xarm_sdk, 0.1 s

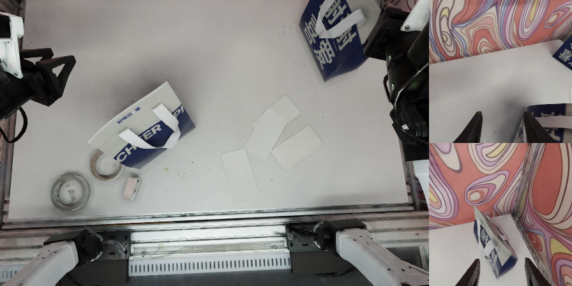R 404 -348 359, 87 -30 -39, -31 -95 5, 50. L 386 261 293, 77 -42 -49, -40 -90 15, 50. Camera 128 -26 773, 17 0 -99, -4 -100 -1
right.set_servo_cartesian([403.6, -347.7, 358.9, 172.7, -67.1, -11.1])
right.set_gripper_position(458)
left.set_servo_cartesian([386.4, 260.9, 293.4, 163.0, -59.5, -9.4])
left.set_gripper_position(457)

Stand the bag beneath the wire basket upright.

right.set_servo_cartesian([450.3, -360.9, 339.0, 167.3, -49.9, 6.0])
right.set_gripper_position(456)
left.set_servo_cartesian([313.2, 224.7, 322.6, 153.5, -58.8, -17.1])
left.set_gripper_position(453)
